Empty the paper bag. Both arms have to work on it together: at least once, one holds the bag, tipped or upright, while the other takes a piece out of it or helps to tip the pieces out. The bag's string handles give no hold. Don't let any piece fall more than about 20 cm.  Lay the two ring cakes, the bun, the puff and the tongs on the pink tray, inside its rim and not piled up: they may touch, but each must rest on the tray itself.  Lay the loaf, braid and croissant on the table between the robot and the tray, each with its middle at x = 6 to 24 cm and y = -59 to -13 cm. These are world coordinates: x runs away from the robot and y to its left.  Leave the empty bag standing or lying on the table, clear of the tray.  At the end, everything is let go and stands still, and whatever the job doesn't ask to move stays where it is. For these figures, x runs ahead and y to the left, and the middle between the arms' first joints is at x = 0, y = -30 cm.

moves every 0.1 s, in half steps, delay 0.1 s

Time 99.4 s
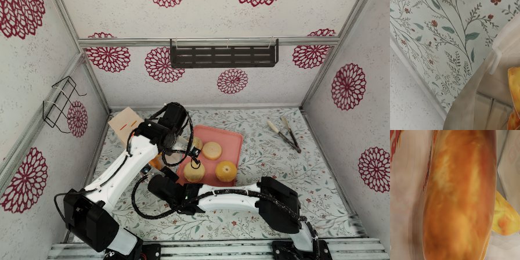C551 R456680351448539576569466564000 L471660374497581558455551427004

R505494497
R503510497
R502514500
R498508500
R498506500
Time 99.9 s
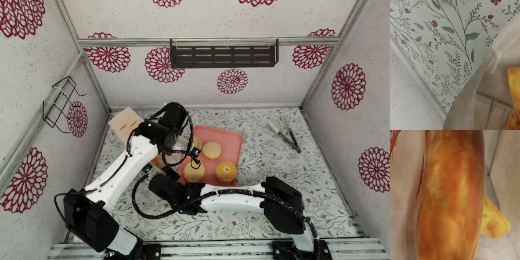C551 R457677351448538577570467563000 L471660374497581558455551427004

R498504500
R498504500
R498504500
R498504500
R498504500
R498504500
R498504500
R498504500
R498504500
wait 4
R513506476
R529510450
R532508447
R539484439501502506514
R543458442501504514505
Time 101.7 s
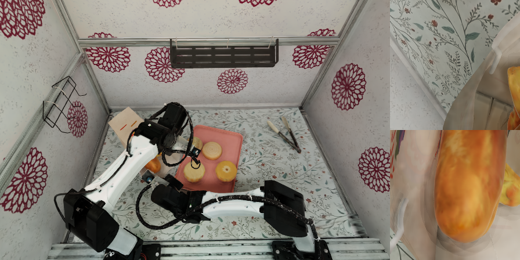C551 R460685344449543575566463566001 L471660374497581559455551427004

R542454455504506516500
R557458463501506514500
R570466475499506511508
R585472479496508507508
R588468482494506508513
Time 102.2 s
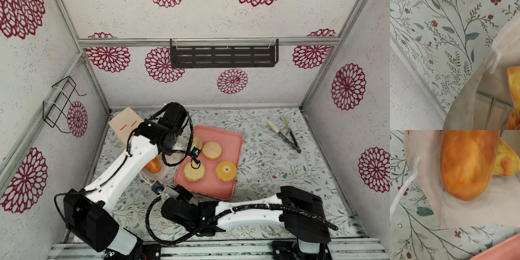C551 R470683335449543574566465566005 L471660374497581559455551427004

R591472484493504506509
R598482486492504502505
R572488491494502501500
R571492495492502500511
R575494496489500497511
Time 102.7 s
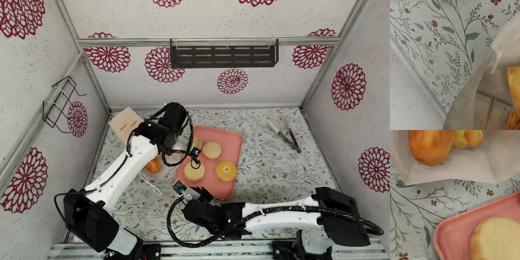C551 R486679332449544574568469566018 L471660374497581559455551427004

R593498494486498495507
R574494498489500497500
R573494511486500495518
R575498519482500492517
R591502527479498489509
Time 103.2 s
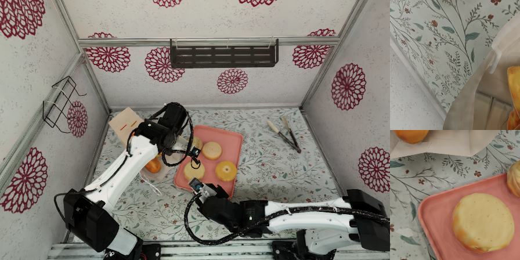C551 R499677332449549571568473568039 L471660374497581559455551427004

R572502515483498490500
R564502519481494488522 L503512489508502506497
R564506525477492483522 L509526479513502511497
R574500540473492482512 L509538471518502516497
R554488526481490488500 L506530482515500513497
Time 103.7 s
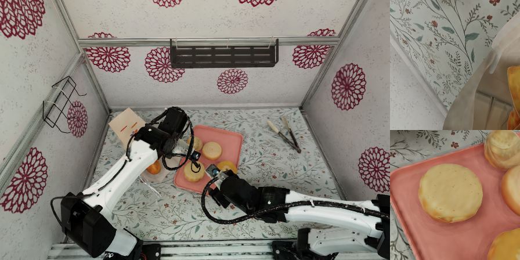C551 R514676340454560566569478569064 L472662371496579561453552429004

R539478525480486493521 L501526489520498514497
R539478534477486491521 L502524491524496515497
R547476550475488490511 L505532480525498519497
R533484533482488492500 L503522489520496514497
R506506533479484491510 L500510490522494515497
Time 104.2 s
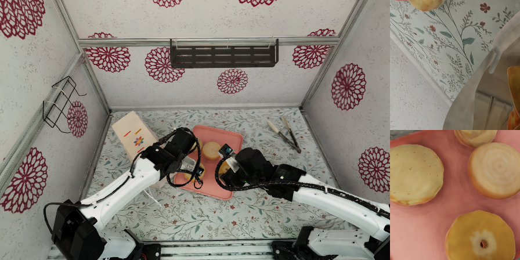C551 R525671351458569558570484570084 L475670365493573568446555436004

R490520542477482489510 L499502488525494517497
R483518566477486489505 L500504475528496520497
R490508550484488494500 L494504483521496518497
R477508541487488497500 L490502484521494518497
R464512540489488499500 L491500482523492519497
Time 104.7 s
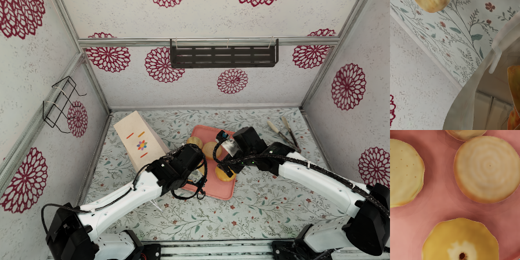C551 R525675363461579548567488574093 L478671360491564576442559444004

R453518559489490499500 L495502472524494523497
R466516545491492498500 L493502479519494520497
R466514547491494498500 L487502481521492519497
R465512552491494498500 L485506479524492521497
R455514567489494499500 L488512470527494524497
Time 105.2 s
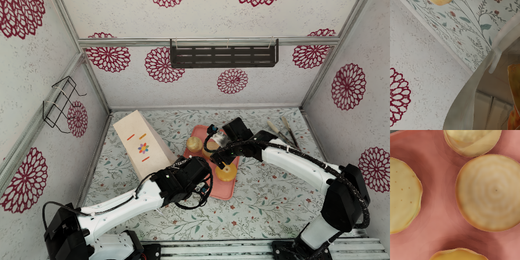C551 R517679373461582542564491576093 L480671355488555583437560451004

R470518546489496499500 L487508481522492521497
R474524544489496497500 L485506481524492521497
R470522545489494497500 L485506481526490520497
R458520564489494497500 L487514472527492526497
R472522546489494497500 L485512481522492523497
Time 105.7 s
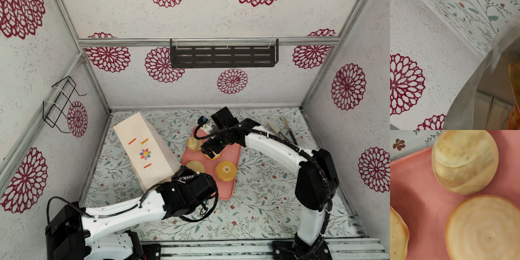C551 R509682386462584539564494577093 L482673350487544589433562459004

R477528541486496495500 L483512488522490523497
R477526539484496494500 L481512490520490524497
R469522549486494495500 L483514488519492526497
R477528541484494496500 L483512488518492524497
R497528513484496494500 L483514488519492526497
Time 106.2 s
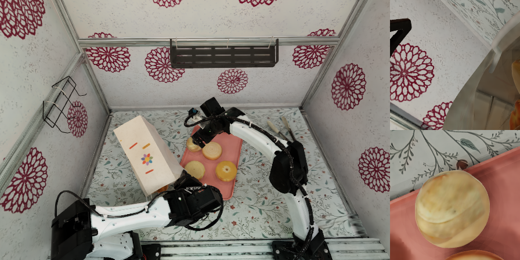C551 R500686399462585536564496577093 L484674346485536592431563464004

R507520496486496495500 L484518485521494528497
R511512485489496497500 L484522483522494532497
R507504488493496498500 L483522482525494533497
R506502492494496499500 L483512488521492528497
R504502493496496499500 L478510487519494528497
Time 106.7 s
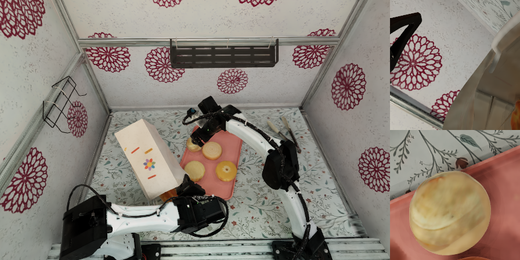C551 R500689400464588532563497577093 L486678344483527595428562469004

R503500495 L479506489519494528497
L483504488519496528497
L486504487520496530497
L488498486521498528497
L493494487523498527497
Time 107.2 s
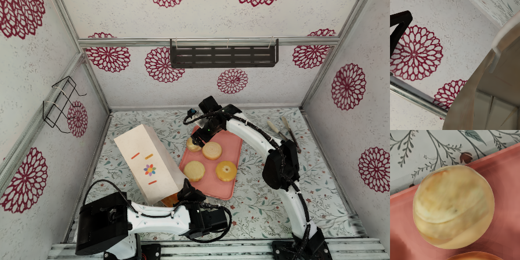C551 R501688399464588530562499578093 L485681341479520596426561471004

L487490491519500526497
L484486496514502525497
L483480496512504522497
L487482497510504522497
L487484497510504524497
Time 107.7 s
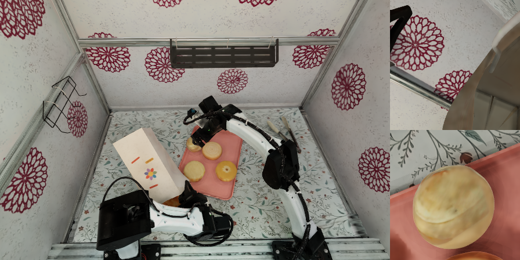C551 R501688399464588530562499578093 L486682340476515596426562472004

L489484497508504525497
L491488498506504525497
L494492499503504522497
L496496499502502516497
L496500499499502511497
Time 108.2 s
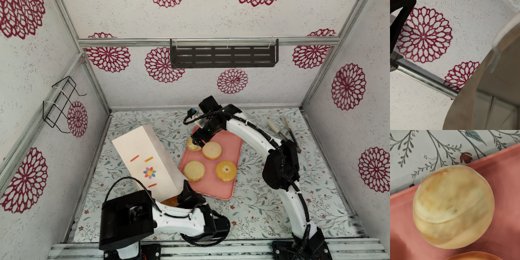C551 R501688399464588530562499578093 L485680340477509597422558476004

L496504499498500507497
L496506499
L496506499
L496506499
L496506499
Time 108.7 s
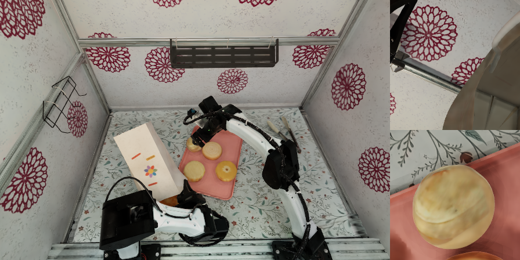C551 R501689399464588530562499578093 L484679340478508597419554477004

L498504500
hold
hold
hold
hold
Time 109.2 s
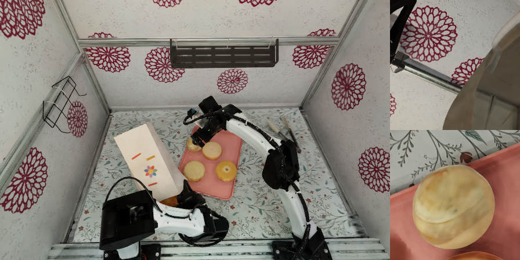C551 R501689399464588530562499578093 L484680340478508597419554477004

hold
hold
L498504499
hold
hold
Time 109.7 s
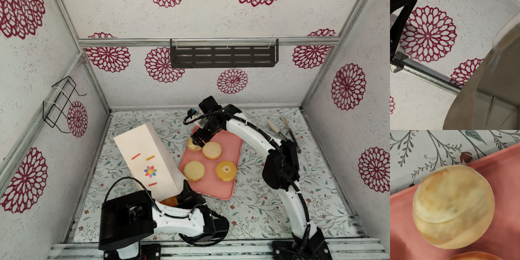C551 R501689399464588530562499578093 L484680340478508597419554477004

hold
hold
hold
hold
hold
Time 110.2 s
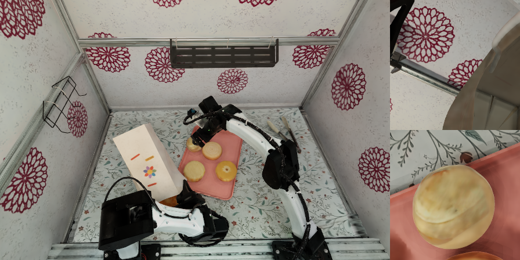C551 R501689399464588530562499578093 L484680340477509597420555476004

hold
hold
R488526511503492505500 L502500501500500502505
R479552522506482509500
R473572525507478511500
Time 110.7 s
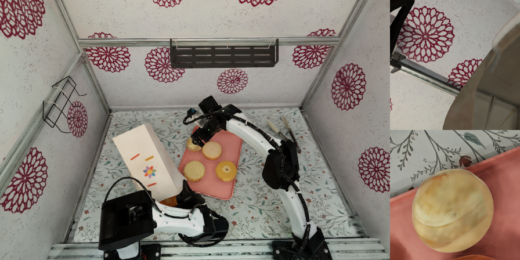C551 R500689400462587531561498579093 L484680340477509597420555476004

R471592526502474510500 L496498517500498500500
R469592524504474509500 L492494533500494498500
R470574520504476509500 L488492536499494496500
R472570513501482506500 L495486547499494494500
R474572511499488502500 L501488553499496494500
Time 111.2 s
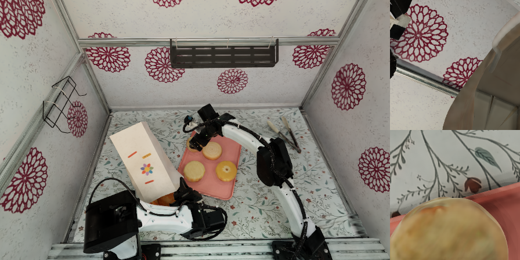C551 R495705405455585528551498586093 L480680343474510596420553473004

R477564508498492500500 L499486562499494494500
R479548505500494500500 L504478567500494490500
R484518500500494502500 L507472568501496487500
R486494501503496505500 L502472567503496487500
R488486501503496505495 L497476565503496487500
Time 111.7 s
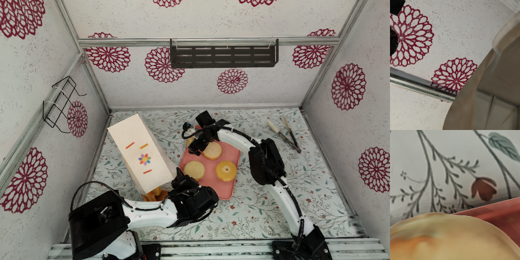C551 R493717407456586526550499587093 L476680354466513593421551465004

R489490497503496503495 L497478565503496487500
R492462492501498504490 L497478565503498487500
R494432491501500506490 L502472565504498484500
R496426491501502506490 L509468553506500482500
R501400489503506505490 L511464553508500482500
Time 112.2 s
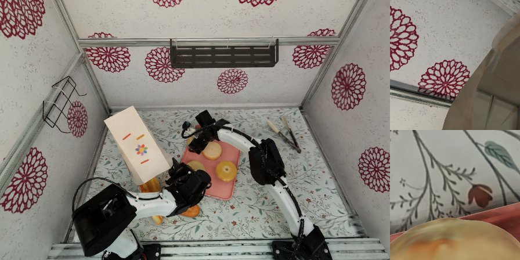C551 R493716408456586527550499587080 L471680365460516590424548457004

R509378485504508507490 L507464554508500482500
R509374487506510507490 L504468549508498484500
R533380484505516505490 L503466547508498484500
R558404477502520500490 L505464546508500484500
R583430467497526495495 L502462549508500484500
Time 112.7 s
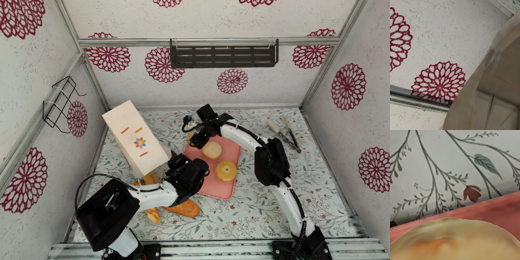C551 R495704406455585529553499585071 L470678372457519588427550454004

R568452477495520495495 L503468538507500486500
R576464481495522495495 L503470536505502486500
R583470478494522493505 L503468536505500486500
R597472466494524491500 L498464544506498484500
R574462476499520494500 L503466536506500484500
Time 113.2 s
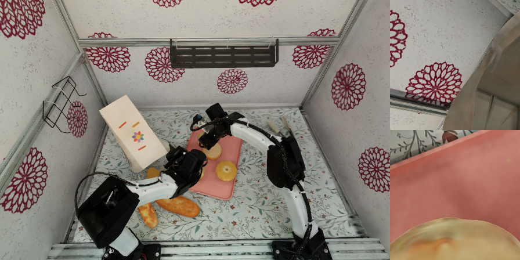C551 R508701401463588529562500578071 L467676378454521586429551450004

R575458477499518496500 L501468537506500484500
R578466473499518496500 L499468537506500484500
R594478464494518493500 L496462544508498484500
R576476473497516495500 L499466537508500484500
R574472476499516496500 L501466537508500484500
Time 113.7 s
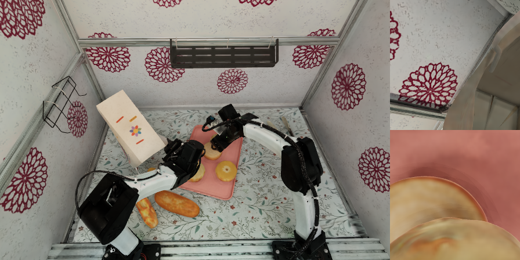C551 R523698397470591529570500572071 L465673383452524584432551447004

R579478468497516495500 L499464539508500484500
R587482460494516493500 L498462542508498484500
R577478471497516495500 L499462537510500483500
R550480477497510497500 L497462540508500484500
R526484479498506499500 L496462544508498484500
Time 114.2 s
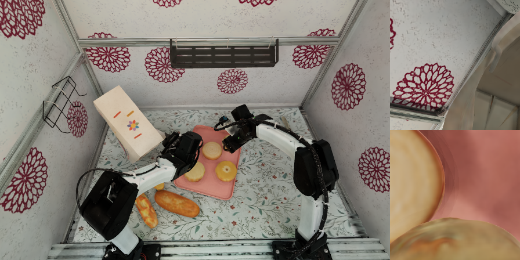C551 R536697394475592530576499565071 L463671388450527583435551444004

R514488480 L495460547508498484500
R513490478 L501464537511500485500
R513490478 L501468531511500485500
R513490478 L503470528511500485500
R510488483 L502466533511500485500
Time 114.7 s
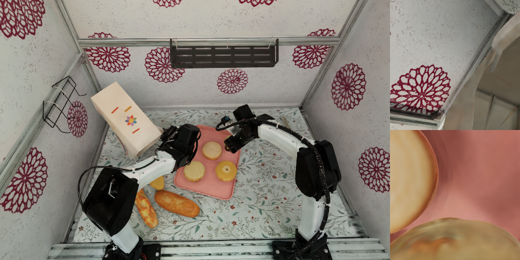C551 R537697393476592530576499565071 L461669393449530580437551441004

R506488492 L501464531513500485500
R505496497 L501464531513500485500
R504502499 L501464531513500485500
R502504500 L503466530513500486500
L504468526513500486500
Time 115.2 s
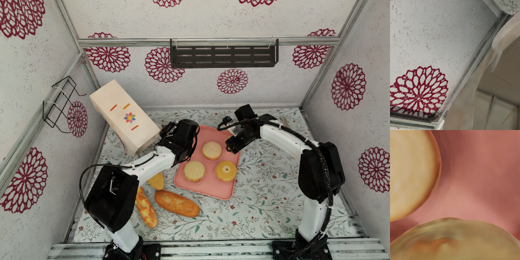C551 R538695391476592530577500564071 L459667396448532579439551439004

L507470521514502488500
L507472519514502488500
L507470519516502488500
L506470517516502488500
L506470517516502488500
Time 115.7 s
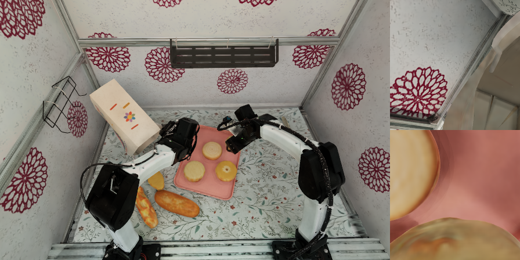C551 R538695391476592530577500564071 L459667396448533579440551439004

L506470517516502488500
L508472515514502490500
L506478509510500491500
L503486505505500495500
L502492501
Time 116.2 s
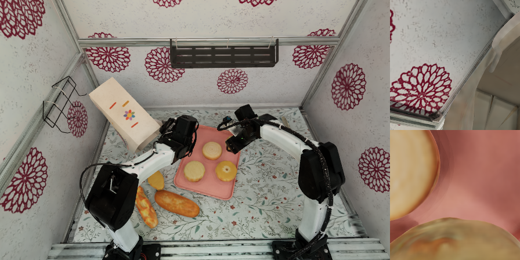C551 R538695391476592530577500564071 L460664399450531581442557442004

hold
L497502497
L497502497
L497502497
L497502497
L497502497
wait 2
